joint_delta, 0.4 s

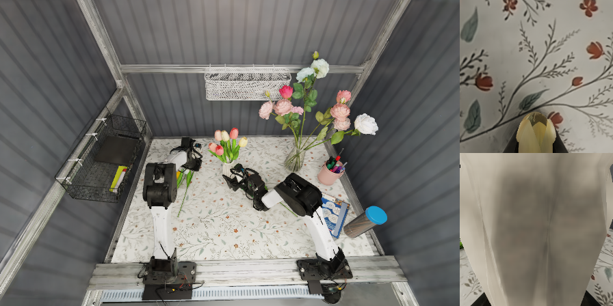R joints 39 133 59 68 -4 -1, 428 66 76, 72 69 -11, 69 -72 0, 61. L joints -4 128 94 -33 6 14, 511 251 17, 37 -14 -92, -34 -94 1, 22. Camera -110 74 887, 64 -1 -77, -2 -100 0

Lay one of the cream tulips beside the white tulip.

R498499500502501500495 L500500500500500500515
